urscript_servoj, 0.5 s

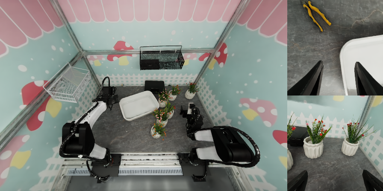R joints -1 85 10 68 8 -8, 357 -331 136, 98 -14 -11, -12 -98 16, 92. L joints -4 90 66 -24 -3 -15, 429 293 153, 65 2 -76, 20 -97 14, 49. Camera -56 44 796, 63 0 -77, -1 -100 0
servoj([-0.0177, 1.4780, 0.1810, 1.1901, 0.1371, -0.1368]) # right
rq_move(0) # right
servoj([-0.0646, 1.5764, 1.1531, -0.4246, -0.0473, -0.2676]) # left
rq_move(119) # left

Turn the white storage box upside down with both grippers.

servoj([-0.0278, 2.0786, 1.8151, -1.2663, 0.1996, -0.3945]) # left
rq_move(138) # left
